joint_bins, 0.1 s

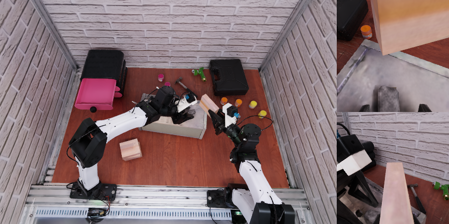R joints 0 57 22 34 -39 0, 320 -202 235, 78 62 -4, 62 -78 -2, 21. L joints -42 109 81 -9 24 17, 347 -107 162, 26 -79 -55, -95 -33 1, 46. Camera -94 -28 961, 48 2 -88, 6 -100 1

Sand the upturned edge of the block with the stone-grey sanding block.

128 128 128 128 128 128 15 128 128 128 128 128 128 132
